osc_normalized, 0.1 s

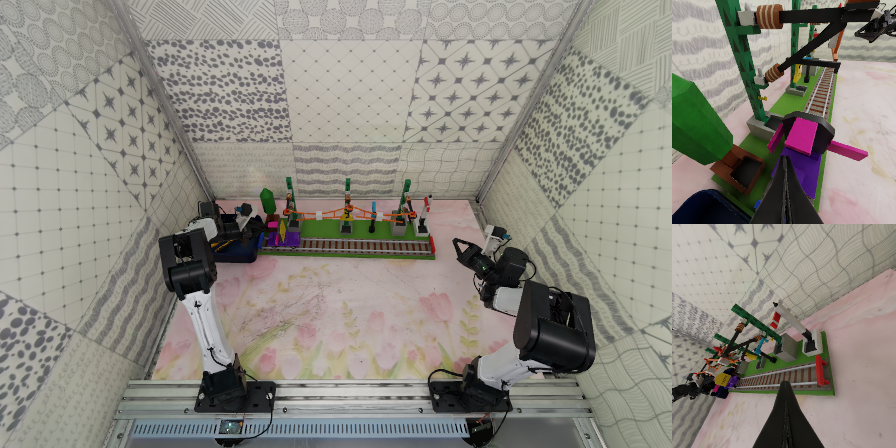R 396 -337 159, 91 38 -17, 17 -71 -69, 0. L 500 292 107, 39 -87 -29, -92 -40 -5, 0. Camera -135 44 878, 64 0 -76, 0 -100 0

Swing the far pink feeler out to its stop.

[0.000, 0.000, 0.000, 0.000, 0.000, 0.000, 1.00, 0.007, -0.016, -0.001, 0.001, 0.005, -0.004, 1.00]
